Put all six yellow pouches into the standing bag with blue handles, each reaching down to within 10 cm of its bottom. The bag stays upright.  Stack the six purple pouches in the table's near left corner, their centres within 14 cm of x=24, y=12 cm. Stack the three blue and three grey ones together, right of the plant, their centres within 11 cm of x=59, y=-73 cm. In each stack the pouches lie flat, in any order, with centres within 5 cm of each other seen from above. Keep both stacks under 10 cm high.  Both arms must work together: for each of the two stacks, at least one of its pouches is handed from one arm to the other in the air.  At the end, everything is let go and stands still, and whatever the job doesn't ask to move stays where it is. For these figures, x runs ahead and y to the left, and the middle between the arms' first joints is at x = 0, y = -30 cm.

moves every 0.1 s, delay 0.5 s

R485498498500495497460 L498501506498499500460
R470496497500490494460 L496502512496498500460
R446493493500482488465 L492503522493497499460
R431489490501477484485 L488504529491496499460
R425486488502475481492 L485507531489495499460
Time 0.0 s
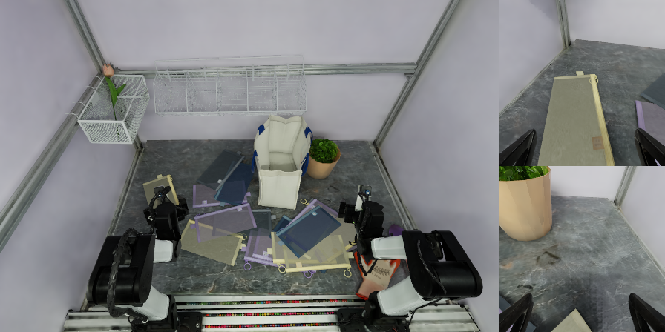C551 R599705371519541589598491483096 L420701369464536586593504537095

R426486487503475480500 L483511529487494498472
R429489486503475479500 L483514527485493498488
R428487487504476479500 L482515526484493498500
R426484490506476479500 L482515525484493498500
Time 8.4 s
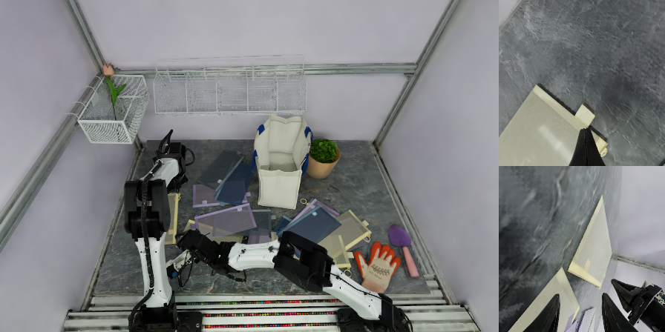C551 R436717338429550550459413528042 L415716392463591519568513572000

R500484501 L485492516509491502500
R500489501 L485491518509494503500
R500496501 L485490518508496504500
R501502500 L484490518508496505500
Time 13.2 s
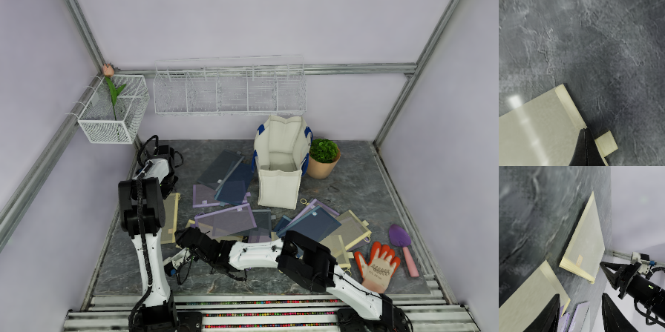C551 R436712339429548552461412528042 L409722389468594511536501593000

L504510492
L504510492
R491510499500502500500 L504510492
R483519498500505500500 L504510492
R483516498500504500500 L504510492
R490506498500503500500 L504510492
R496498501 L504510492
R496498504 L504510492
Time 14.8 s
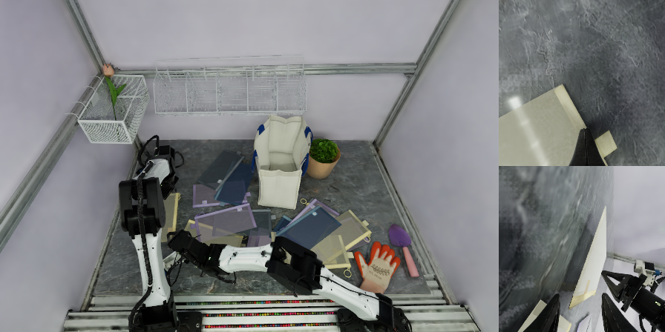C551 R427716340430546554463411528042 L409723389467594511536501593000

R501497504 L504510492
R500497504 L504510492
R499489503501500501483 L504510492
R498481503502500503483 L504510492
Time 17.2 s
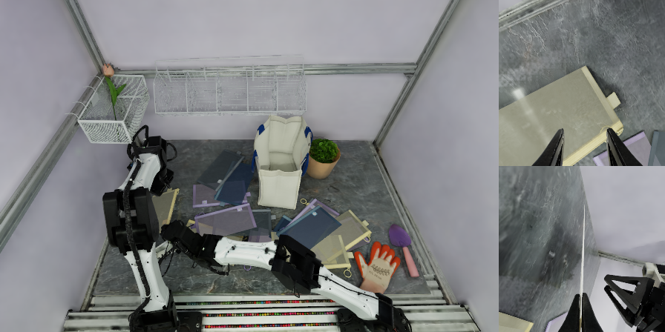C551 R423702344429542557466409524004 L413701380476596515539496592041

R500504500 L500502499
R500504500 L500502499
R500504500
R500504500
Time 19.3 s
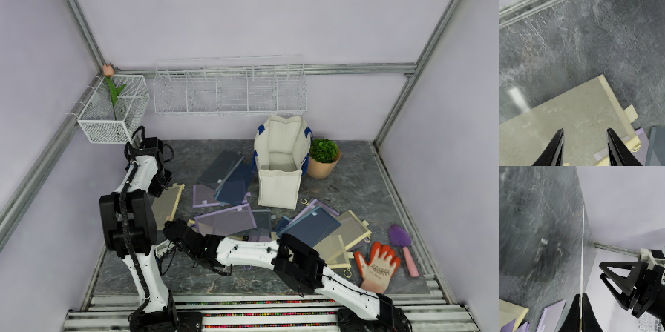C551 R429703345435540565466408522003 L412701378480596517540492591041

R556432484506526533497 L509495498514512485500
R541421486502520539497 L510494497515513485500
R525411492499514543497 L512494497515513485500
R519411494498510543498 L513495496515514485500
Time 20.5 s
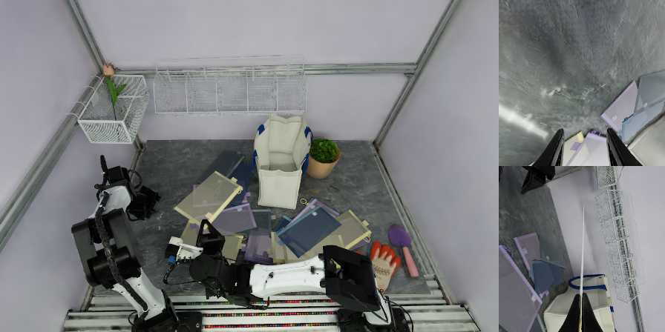C551 R465667332471509595529406518003 L415705365527587540545451575041

R550441520493505535498 L535494487517516488500
R554447521493506535498 L536494485517516489500
R559458524492507535498 L536493484517516489500
R562466525492508534498 L536493484518516489500
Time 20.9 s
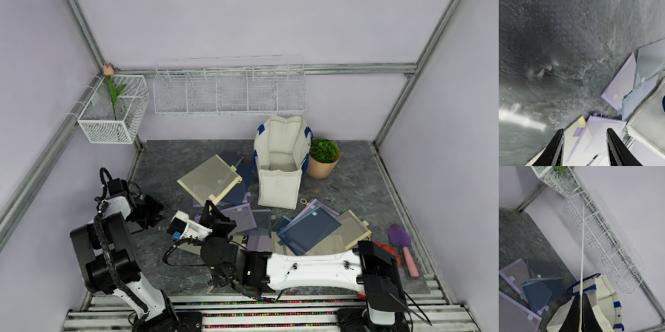C551 R472642334472503596561423520003 L423708360543579543547440564041

R566476527492510534498 L534493485517515490500
R569485527492511534498 L532494486516514491500
R570496527491511533498 L526493490515512493500
R569505527491512531498 L522492494513510494500
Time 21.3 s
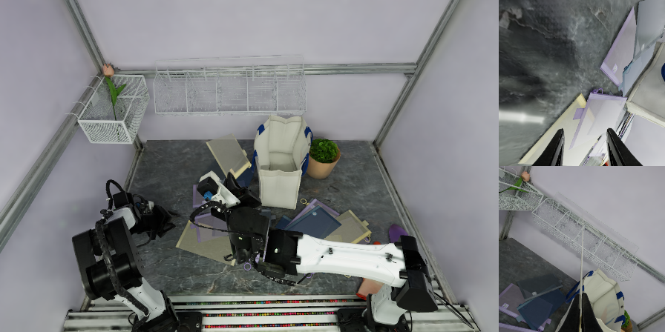C551 R488622342479499598585450518003 L433710352557570543548429552041

R562515525491511528498 L515490499511507495500
R554522522491510524498 L510489503509505496500
R538525516492507519498 L508489505507504496500
R528523511493505515498 L507490504506504496500
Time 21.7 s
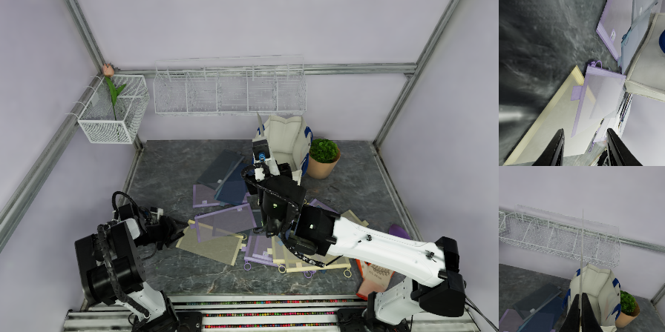C551 R510612352493500600598483507003 L441713345567561542547421540041

R514517504495502509498 L507490504505503496500
R505513500497500505498 L507490503505503497500
R501509497498499502498 L506492503504503497500
R501508497 L504494503503502498500
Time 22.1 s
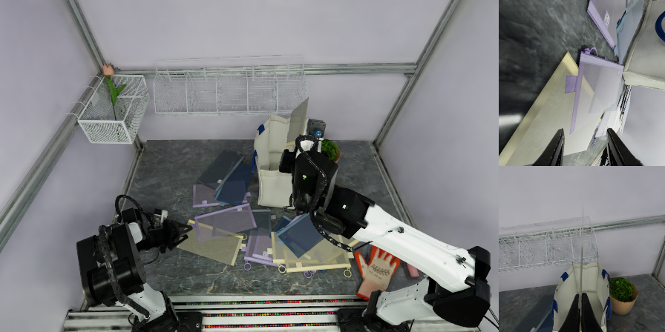C551 R532611362508506599599513491003 L444713343570558542547418533041

R501506497 L501496503
R501506497 L500497502
R502504497 L499498502
R501503498
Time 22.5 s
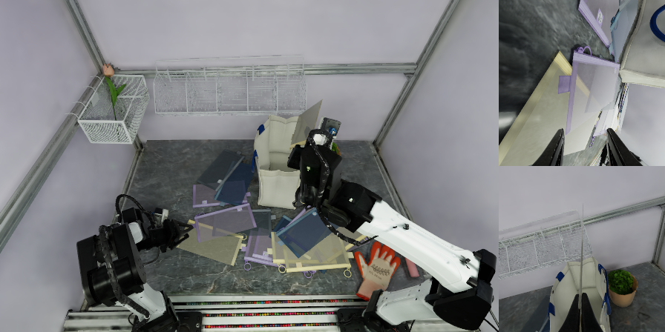C551 R537615365511511599597522487003 L445712344572555542546417530041

hold
hold
hold
hold
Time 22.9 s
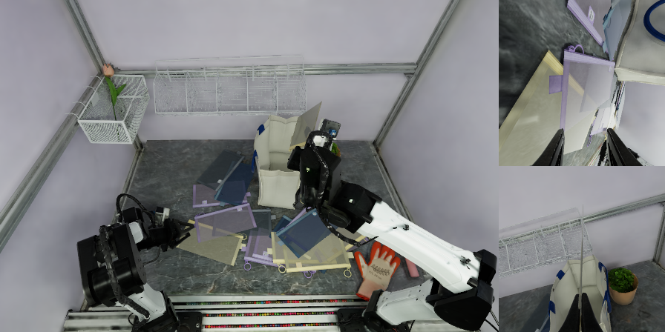C551 R537616364511511599597522487003 L446710344573553543545415528041

R497509507497498500498
R496518513493498501498
R493533525488497501498
R491546534484496502498
R487554539480495502498
R485557538479493503498
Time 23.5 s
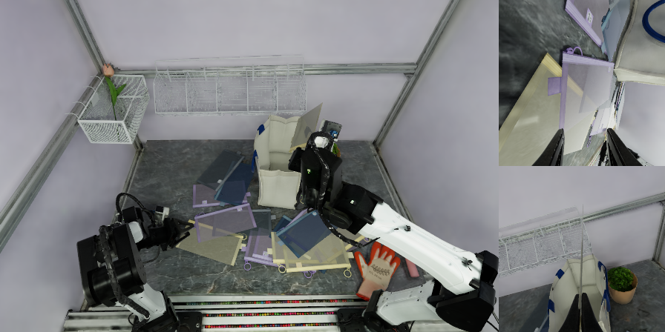C551 R538617364510512599597523487003 L446710344573553543545415527041

R484555536478493504498
R484555534478493505498
R484556532478493505498
R484558530477493505498
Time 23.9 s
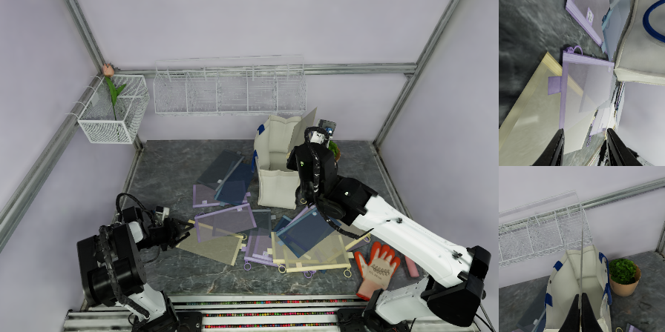C551 R537626371508523597597522487003 L446710344573553543545415528041

R485555526478493505498
R485551522479493504498
R487540516483494504498
R489532511486495503498
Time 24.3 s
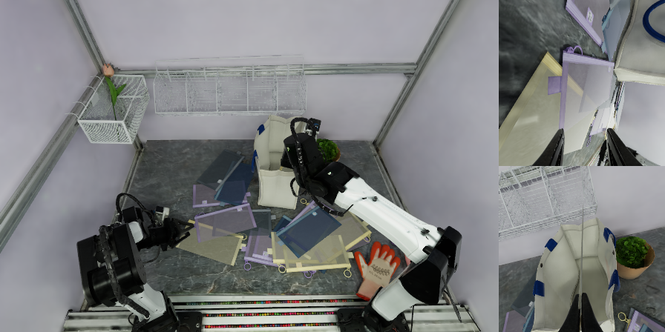C551 R534643382503544590597521486003 L446710344573553543545415528041

R493519507491497502498
R496510505495499501498
R498505505498500501524
R499503506499500500524
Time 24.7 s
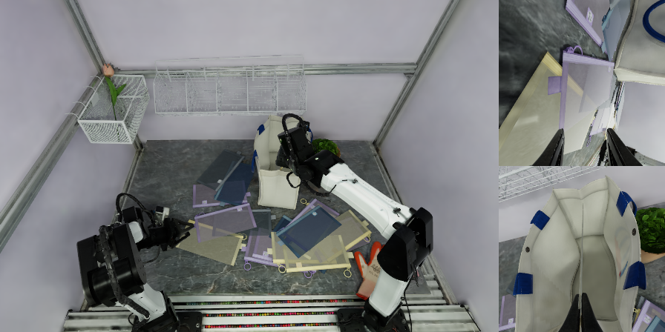C551 R531660390496563578597522487003 L446710344573553543545415528041

R499504506499501500517
R500503507
R501504506
R501505504
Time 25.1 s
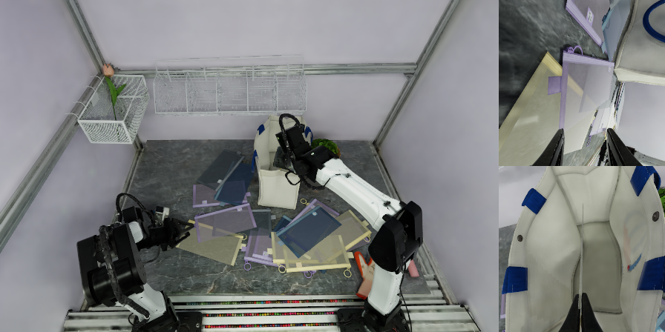C551 R529665390492570571597523488006 L446710344573553543545415528041

R501500497
R501492492
R502476478
R504460467
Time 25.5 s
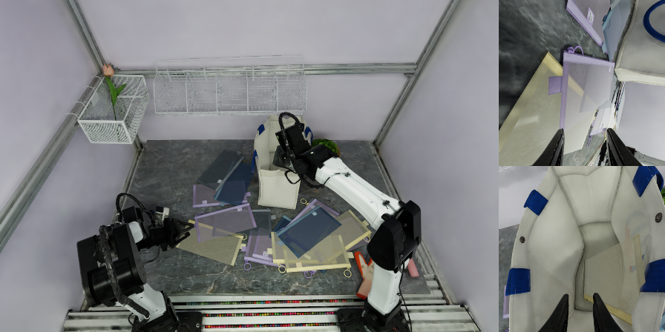C551 R528665391492570571596524488026 L446710344573553543546415528041

R498465448497496495474
R492472434493491490474
R484495435489487485491
R479517443485485481500
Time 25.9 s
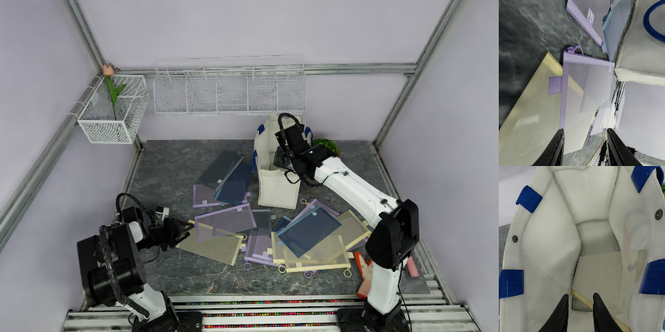C551 R529667391493572569597522486026 L446710344573553543546415528041

R472534462486484480500
R464545479487482480500
R457552490490479481500
R452551494492477483500
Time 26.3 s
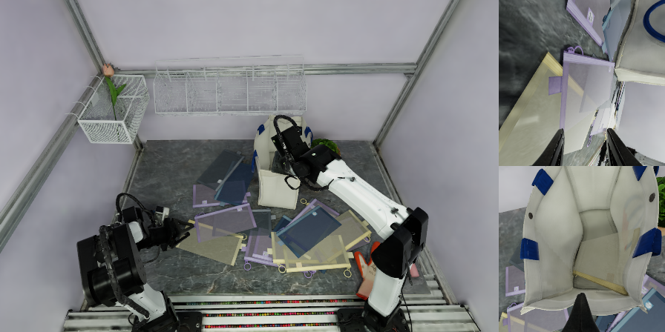C551 R525661378492576565598517492000 L446710344573553543546415528041

R456550495492475486500
R460551496492475489500
R478559497489479489500
R489565498488483490500
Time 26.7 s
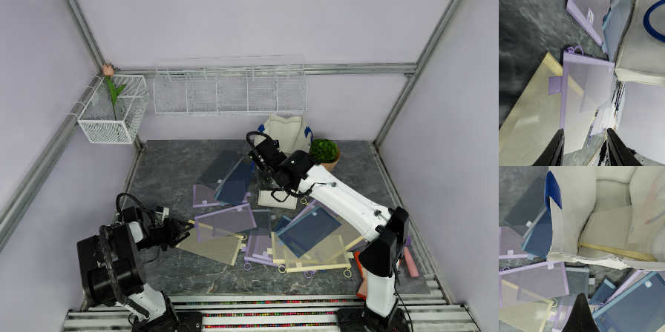C551 R513669367494584553600502507000 L446710344573553543546415528041

R499562497487487492500
R505558495487489493500
R510547494488491494500
R509538493489492495500
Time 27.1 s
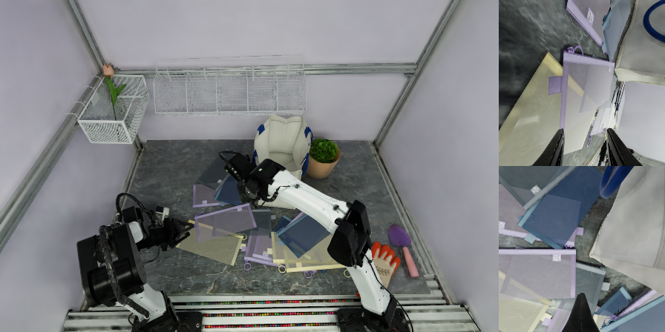C551 R500688367496590543595490529000 L446710344573553543546415528041

R505524493493493497500
R502515493495494498500
R502510493497496498500
R502508494498497498500
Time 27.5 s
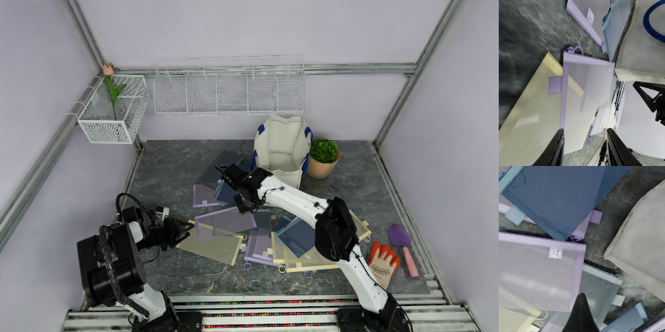C551 R499706366499595531590487541000 L446710344573553543546415528041

R503508494498497498500
R504508494498497497500
R503505495498498498500
R501501498
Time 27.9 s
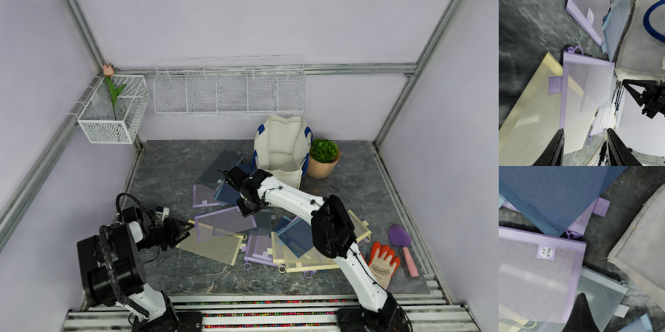C551 R501712366500597526589488545000 L446710344573553543546415528041

R501501498
R501501498
R501501498
R501501498
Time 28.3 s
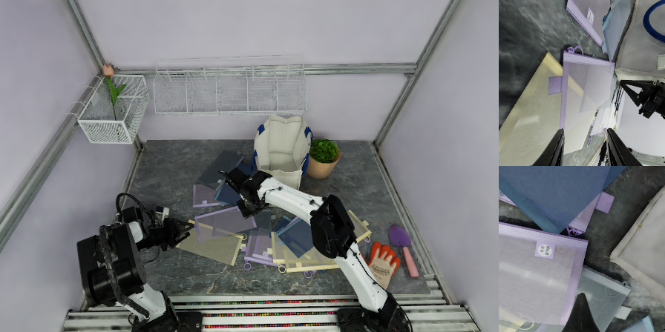C551 R501713365501597524588488547000 L446710344573553543546415528041

R501501499
hold
hold
hold
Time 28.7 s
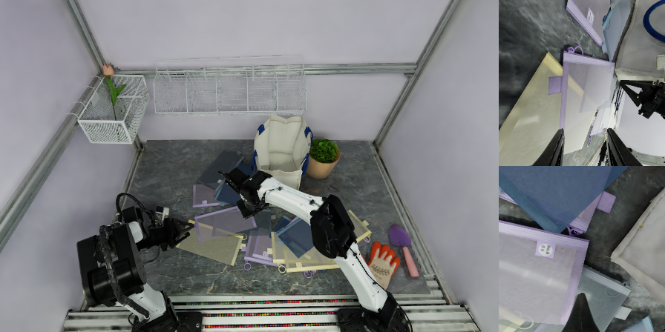C551 R501714365501597524587488547000 L446710344573553543546415528041

hold
R498507500499500499500
R497513501
R497515501499500498500
R496512502
R495505503
R494499504501500501500
R494496504
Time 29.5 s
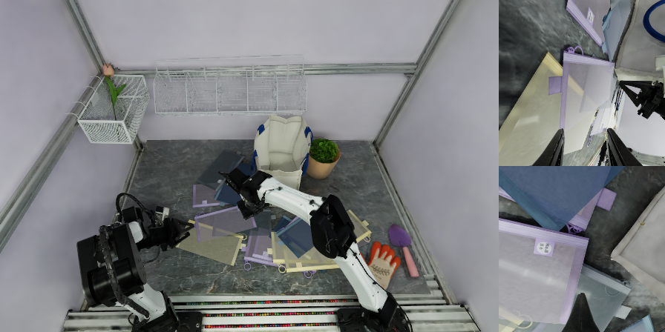C551 R502715365502597523587487547000 L446710344573553543546415528041

R494496504
R495497503
R496497502
R496499502
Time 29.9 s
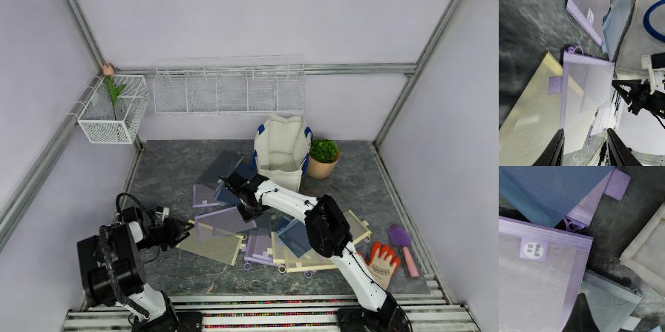C551 R502720364505598520587486548000 L446710344573553543546415528041

R497501501
R498504500
R498507499500500500500
R499509498
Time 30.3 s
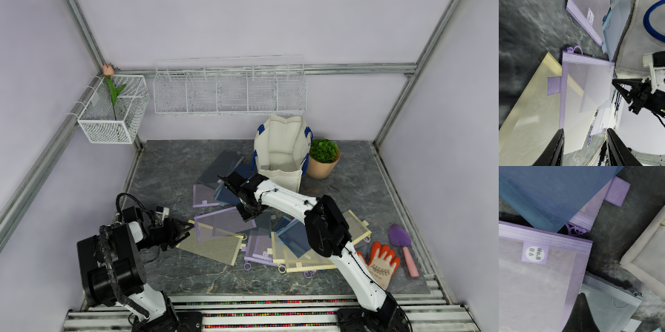C551 R502719365504598521587486548000 L446710344573553543546415528041

R499512497
R499511497
R500509497
R500507498
R500506498
R500506498
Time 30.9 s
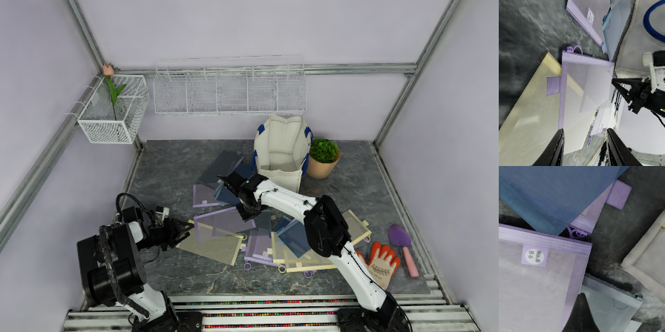C551 R501720365503598521587486548000 L446710344573553543546415528041

R500506497
R501506497
R501504498
R501504498
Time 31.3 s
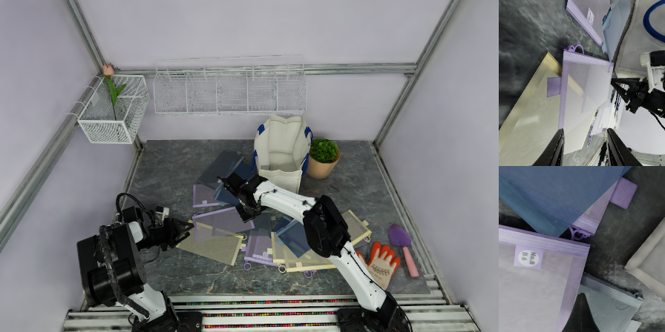C551 R501721365503598522587486548000 L446710344573553543546415528041

R501504498
R500497498
R500491498
R500478498
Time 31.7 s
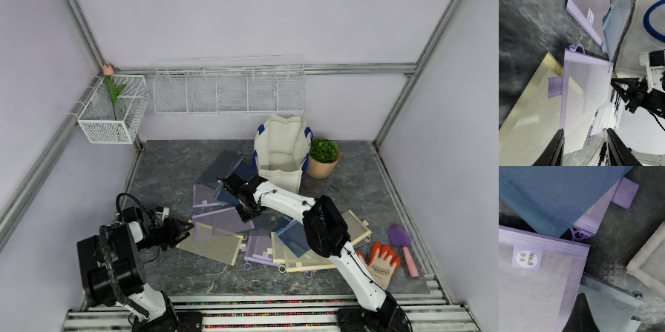C551 R501721365503598522587486548000 L446710344573553543546415528041

R499465499
R498468500
R500478499
R503489497
R503491498
R501491500
